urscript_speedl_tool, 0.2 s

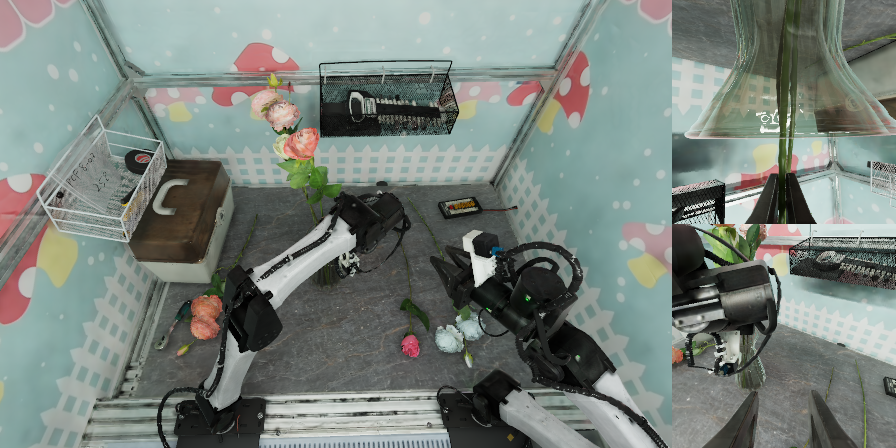R 215 548 346, -56 18 81, 83 0 56, 36. L -24 635 500, -46 57 68, -84 -3 -54, 4. Camera 889, 1 79 62, 100 -1 0

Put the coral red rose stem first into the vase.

speedl(in_tool([0.000, 0.000, 0.000, 0.00, 0.00, 0.00]), a=5) # right
rq_move(157) # right
speedl(in_tool([0.007, 0.008, 0.004, -0.03, 0.02, 0.03]), a=5) # left
rq_move(136) # left
